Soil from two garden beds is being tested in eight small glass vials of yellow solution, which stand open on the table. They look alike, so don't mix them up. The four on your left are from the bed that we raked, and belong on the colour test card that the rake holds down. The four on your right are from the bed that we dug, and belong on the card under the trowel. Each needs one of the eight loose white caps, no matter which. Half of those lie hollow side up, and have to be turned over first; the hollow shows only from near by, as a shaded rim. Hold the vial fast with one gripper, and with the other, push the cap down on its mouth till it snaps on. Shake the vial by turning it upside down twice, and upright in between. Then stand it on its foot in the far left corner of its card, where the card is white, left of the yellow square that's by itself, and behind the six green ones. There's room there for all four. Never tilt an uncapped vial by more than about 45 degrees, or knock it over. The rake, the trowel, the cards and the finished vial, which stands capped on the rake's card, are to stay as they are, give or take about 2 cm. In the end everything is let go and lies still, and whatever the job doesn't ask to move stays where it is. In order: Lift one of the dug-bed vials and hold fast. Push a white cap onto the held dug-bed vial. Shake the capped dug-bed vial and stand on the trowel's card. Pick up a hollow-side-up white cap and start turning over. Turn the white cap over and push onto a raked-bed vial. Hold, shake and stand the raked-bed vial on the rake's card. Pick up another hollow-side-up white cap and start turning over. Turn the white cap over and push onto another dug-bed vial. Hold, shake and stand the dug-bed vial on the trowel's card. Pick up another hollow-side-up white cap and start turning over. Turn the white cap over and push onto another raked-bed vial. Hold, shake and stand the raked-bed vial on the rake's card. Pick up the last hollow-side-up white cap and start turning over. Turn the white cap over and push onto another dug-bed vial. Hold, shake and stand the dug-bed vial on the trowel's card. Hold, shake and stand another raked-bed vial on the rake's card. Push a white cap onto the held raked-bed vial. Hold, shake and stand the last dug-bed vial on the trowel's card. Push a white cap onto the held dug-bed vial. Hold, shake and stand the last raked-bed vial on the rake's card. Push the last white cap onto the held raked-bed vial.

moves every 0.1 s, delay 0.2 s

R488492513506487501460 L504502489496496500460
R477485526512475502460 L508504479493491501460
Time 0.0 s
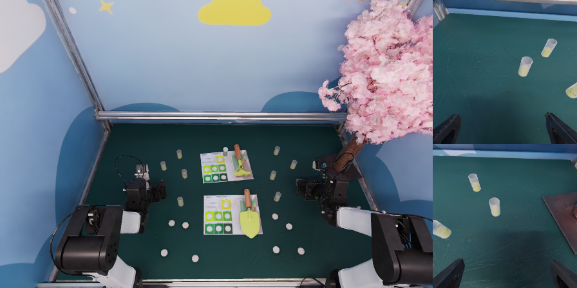C550 R597703380500558581600496503094 L442707378494550586599494510095

R475482543516467503461 L530494470494495501461
R477475556520464503482 L547484464497500502483
R486477555519472502491 L562482463500511501491
R492483547516480501500 L568485463502519500500
R494495529509488500500 L569494462501526501500
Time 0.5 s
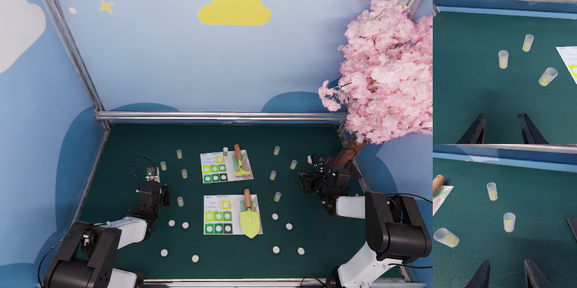C550 R594704392477552582596500527038 L457702371498552586600494506040

R496505518504494500500 L571498461501530501500
R497503510503497500500 L572498461502533501500
R498499507503498500500 L574498460503535500500
R498493507504498500500 L575497459504536500500
R499491507505498500500 L577495458504537499500
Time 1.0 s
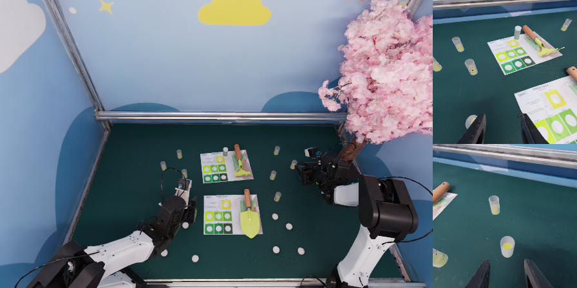C550 R593706400468548582593499537038 L488698356531549581594494467040

R499491506504498500500 L578495458505537499500
R498492506504498500500 L579491459505538498500
R498494505503498500500 L581484463506536495500
R499497503 L582480465507535494500
L581485467507528493500
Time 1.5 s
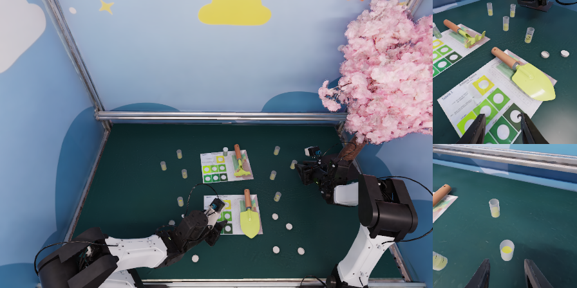C550 R592705401467546583593499537038 L516702337563552557569496428040

L579490470506523493500
L572503472505514493500
L566511475504506493500
L553515479503503494500
L543514486502501495500
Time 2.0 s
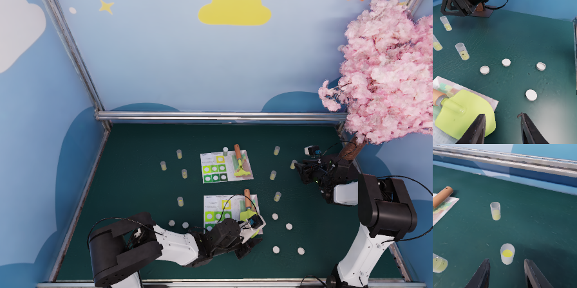C550 R592704402466544583592498539038 L545705323580549534541496409040

L528508497502499495500
L520507503501499496500
L511502504501498497500
L508498504501499497500
L507494503502499496500
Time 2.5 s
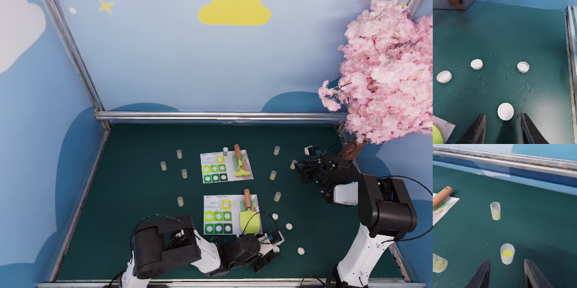C550 R592704402466544583592498539038 L558715316581550531537497407040

L507493503502499496500
L506493503502499496500
L506494503501499497500
L505495502501499497500
L504497502
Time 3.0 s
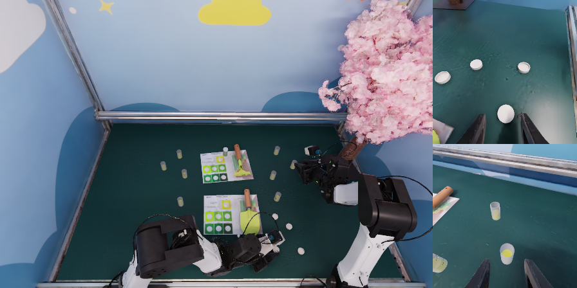C550 R592704402466544583592498539038 L558715317581549531537497407040

hold
hold
hold
hold
R499505506502501500500 L503503498
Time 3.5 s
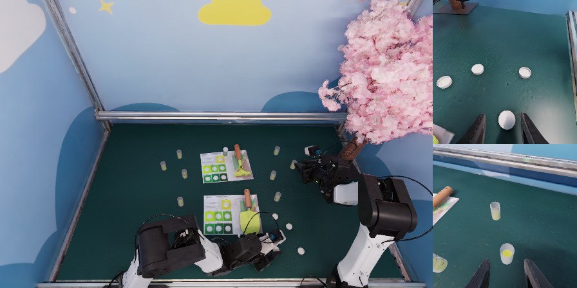C550 R592704402466544583592498539038 L559714317582547532538497408040

R499509512505502499500 L505506497501500498500
R497519515504502499500 L506511498
R496523515503502499500 L504515499500500500500
R494519514502501500500 L502512501
R493514512 L502507501500500500500
R494509508501501501500 L501503501
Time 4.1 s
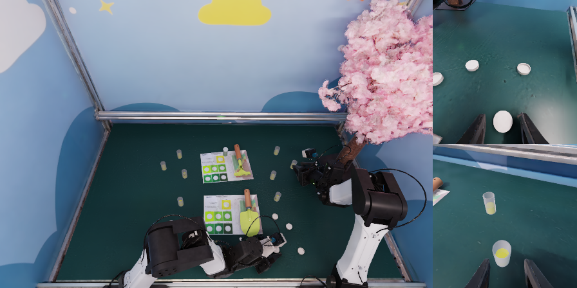C550 R592713405467545583593497538038 L561718317582548532538497408040

R495507506
R496503503
R497500503
R497499502
R497498501
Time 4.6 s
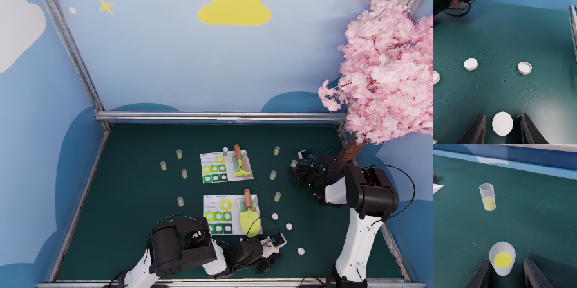C550 R591718407467545583592497538038 L561719317582547532538497408040

R497499501
R497499501
R497500500
hold
hold
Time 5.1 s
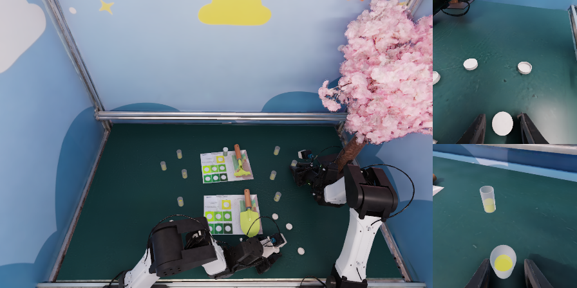C550 R591717408467544584593497538038 L561719317582547532538497408039

R500502499
R500502499
R500502498
R500501498
hold
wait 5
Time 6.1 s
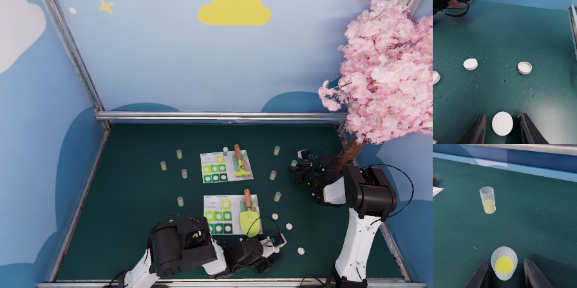C550 R590718408468544584593498537038 L561719317582547532538497408039

hold
hold
R499499500500499500471 L500500500500500501470
R499499501500499500471 L499500500500500501470
R498500500500499500484 L499500500500500501484
R498499501500499500491 L499500500500500501489
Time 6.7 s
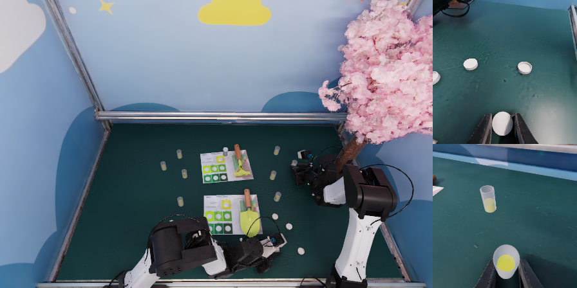C550 R590718407468544584593498537022 L561719317582547532538497408024

R498499500500499500491 L499500500500500501489
R498500500500499500491 L500500500500500501489
hold
hold
hold
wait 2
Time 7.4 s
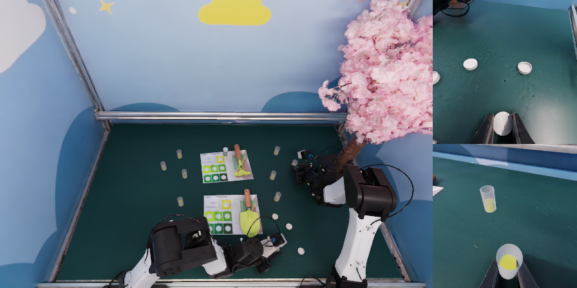C550 R590718407468544584593498537019 L561719317582547532538497408022

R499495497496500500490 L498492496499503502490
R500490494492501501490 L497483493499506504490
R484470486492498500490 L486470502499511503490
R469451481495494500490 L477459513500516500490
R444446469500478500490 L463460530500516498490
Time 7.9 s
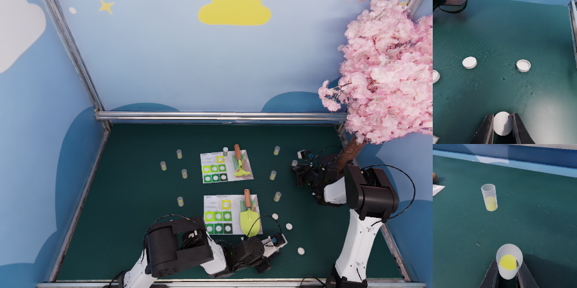C550 R590717406467547582593500537019 L561718316581551530536497407022

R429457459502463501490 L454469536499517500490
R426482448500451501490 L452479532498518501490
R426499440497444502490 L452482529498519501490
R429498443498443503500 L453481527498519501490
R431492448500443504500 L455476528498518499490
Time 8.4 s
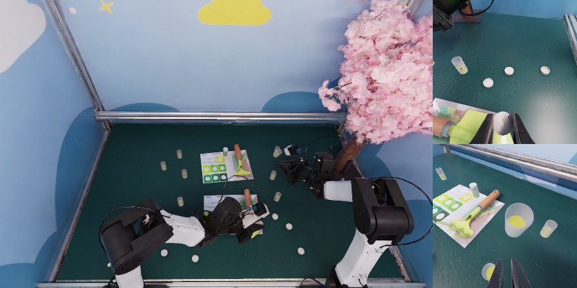C550 R567701395440547565573499568009 L544702335584550522527497404022

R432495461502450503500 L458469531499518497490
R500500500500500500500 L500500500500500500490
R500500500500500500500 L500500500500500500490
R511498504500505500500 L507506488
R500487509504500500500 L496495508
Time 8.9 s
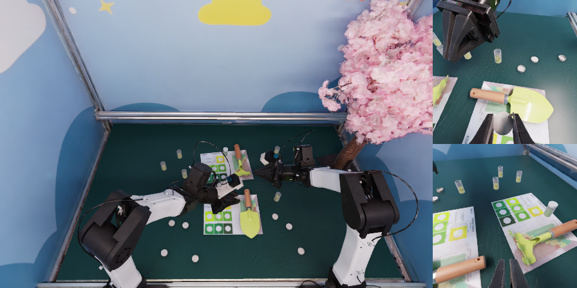C550 R545700383415545528530498595007 L529697349584552515520495402022

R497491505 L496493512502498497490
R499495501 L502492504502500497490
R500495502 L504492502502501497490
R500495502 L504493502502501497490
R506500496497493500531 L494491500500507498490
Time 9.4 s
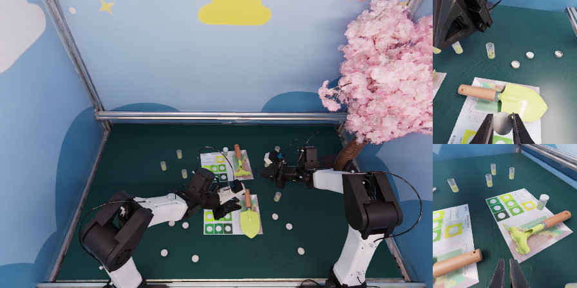C550 R547699385416545531533497594007 L528699348583554515522494403022

R513505491494487500531 L484490497498513498490
R527504501492484502517 L468479508498515497490
R539509509489483503500 L456471517497515496490
R544510520489485504500 L452463527499513495490
R542507523490487504500 L453461530500511494490
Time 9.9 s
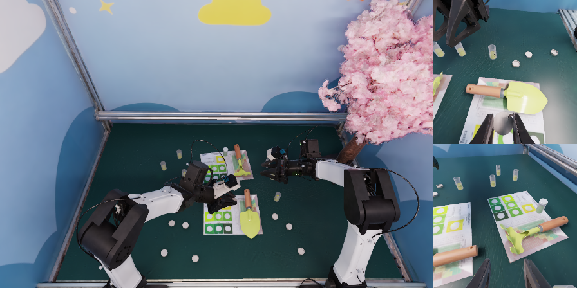C550 R551697389414546523524495597037 L522695353585552510515494401022

R531507522493490504500 L463473524498509495490
R523509522496493503500 L471487519496507497490
R510514510495496503500 L481496512495505498490
R500517503495499504500 L488497511497503498490
R496516494493500504500 L494500504496502498490
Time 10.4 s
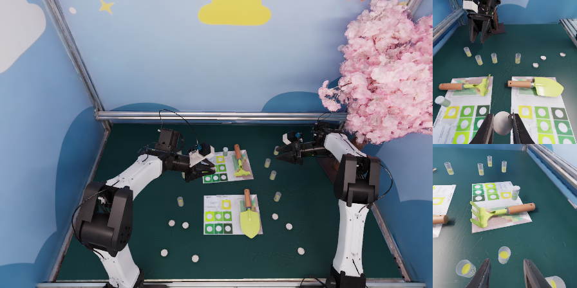C550 R568698408413547516513491599037 L505678372588546511512502401022

R496512494493500504500 L498503499496502498490
R496510493493500504500 L499506496495502498490
R497509493493500504500 L500507495495502498490
R497510493493500504500 L500507495495502498490
R497510493493500504500 L500507496495502499490
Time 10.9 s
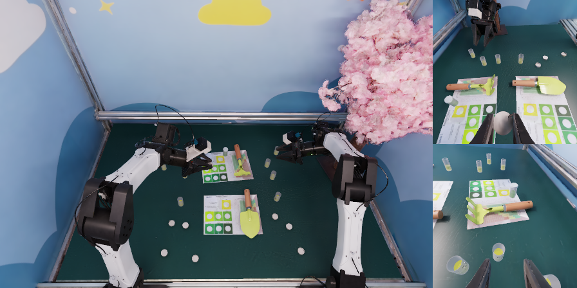C550 R568700410413546516512490599037 L503676374588546511510503401022

R497510493493500503500 L500506496495501499490
R498508494493500502500 L500503498497501499490
R499505496495500501500
R499501498
R500497500
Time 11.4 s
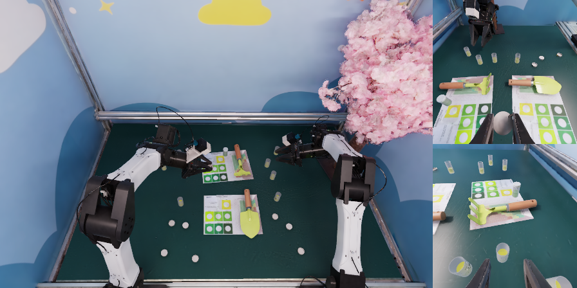C550 R567703408412545513512495599037 L503678373589545507509498400022

R500496501
R500496502
R500497502
R500497502
R501497502
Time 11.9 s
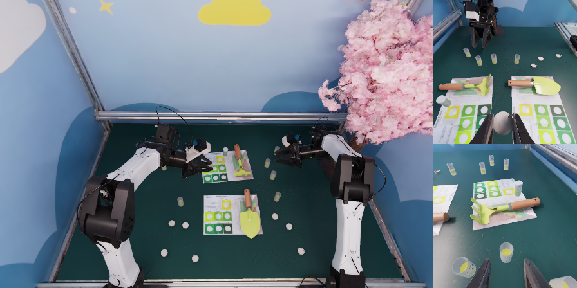C550 R567703408411545512512498599037 L503677373589545507509498400022

R501497502
R501497502
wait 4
R496511504503501500500
R492523509506502500500
R487532507504502500500
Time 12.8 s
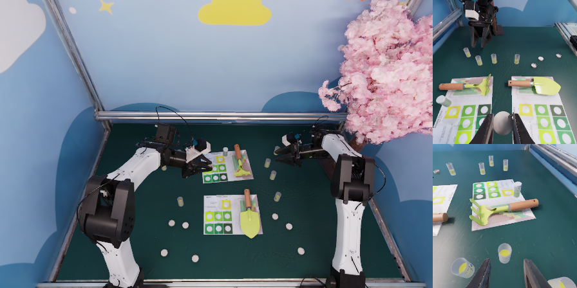C550 R567703408411544513512496599037 L503677373589545507509498400022

R484532505503501500500
R486526504502500500500
R490526502500500500500
R494526499
R496525495496501500500
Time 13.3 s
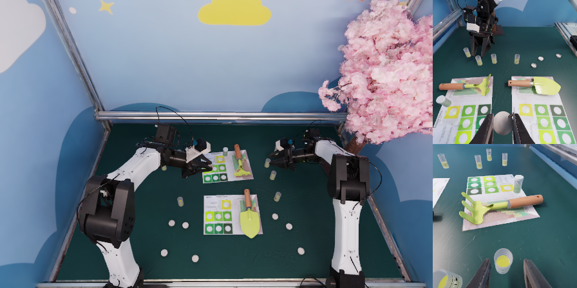C550 R562711409411544514513493599037 L503677373589545507509498400022

R497520495496501500500
R498515497
R499513498
R499513497
R499513497
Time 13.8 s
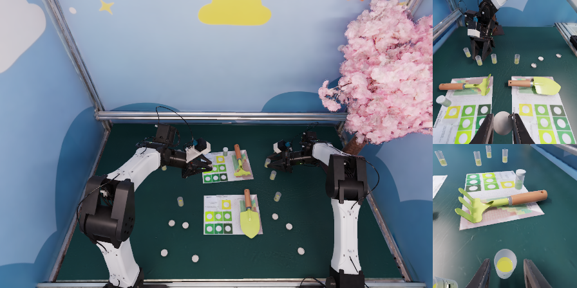C550 R561714409411544514513495599037 L503677373589545507509498400022

R499513497
R499512497
R499508498
R500503499
hold
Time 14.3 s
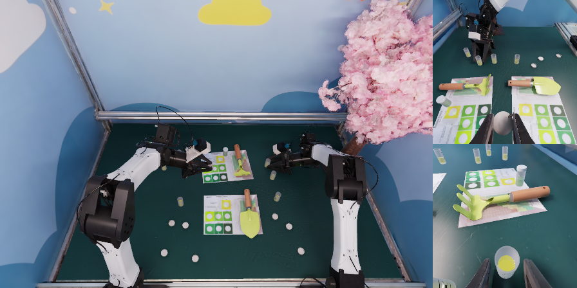C550 R561717408411544513513497599037 L503677373589545507509498400022

hold
hold
hold
hold
R500499501500500499472
R500499501501500499472
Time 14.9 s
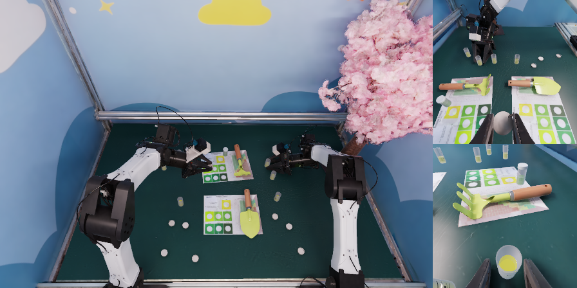C550 R560718408411544513513497599037 L503677373589545507509498400022

R500499501501500499484
R500499501501500499491
R500499501500500499491
R500499501501500499491
hold
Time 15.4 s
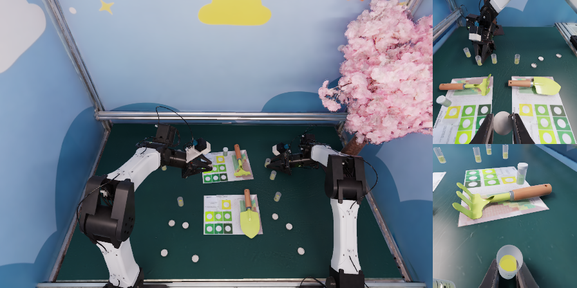C550 R560718408411544513513497599019 L503677373589545507509498400022

hold
R499484500499500500490 L503502503500498501490
R498468499498501501490 L507504505501497502490
R489446496501501501490 L512507507500496502490
R480424493505502501490 L516510506499496502490
R463423481509501502490 L522515503497497502490
R450435471511500503490 L526518502496497502490
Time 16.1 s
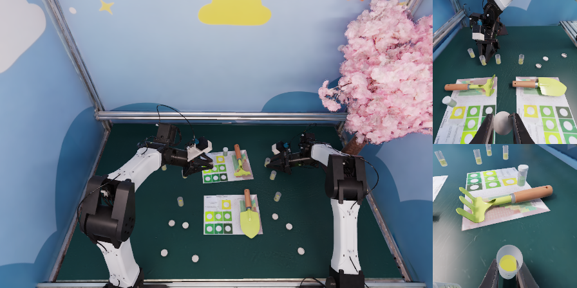C550 R559714407412545513514500599019 L504677376589545510511502401022

R442461461509500504490 L526520500496498502490
R440481459507500504490 L525519499496498501490
R443496460504501503490 L521517499497498501490
R446500464504501503490 L517516499
R454495479503501503490 L513516498498499501490
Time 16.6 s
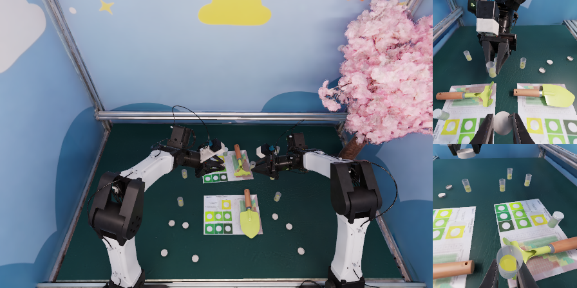C550 R537699387411545510510497599019 L515681377588546510511501401022

R460490491503501503490 L510518498
R471486504504501502490 L507518497
R479489505504500501490 L505518496497499501490
R489490507504501501490 L504517495497499501490
R494490508504501502490 L503516495496500501490
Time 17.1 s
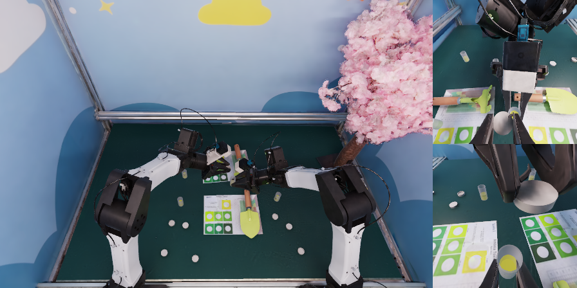C550 R520704375411546506507501600019 L519685377588546510510501401022

R497490509504501503490 L502514495496500501490
R498490509504500503490 L501512495497500501490
R498490508504500503490 L501509495
R498490507504500503490 L501507495
R498491507504500503490 L501507494
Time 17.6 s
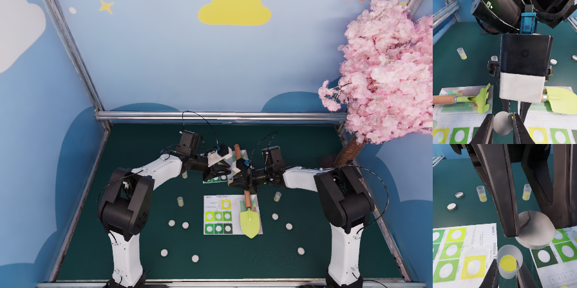C550 R518703376412547507508500600019 L520687377588547509510500401022

R499493505503500502490 L501507494
R499495503 L501506495
R500497501 L501503497
hold
hold
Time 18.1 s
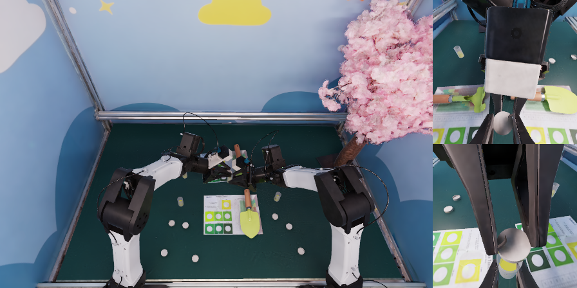C550 R517701377411545509508497600019 L520689375588547508510498401022

R500500498
hold
hold
hold
L501503499
L503506497
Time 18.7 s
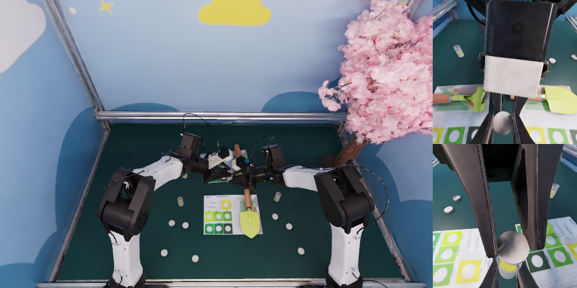C550 R517701377411544509508497600019 L520689376588547508510498401022

R500500500 L504509496
R499499500 L504510496499501499490
R499497501501499501490 L502509499499500500490
R498494502502499501490 L500511499
R499493503503500502490 L498513499496499502490
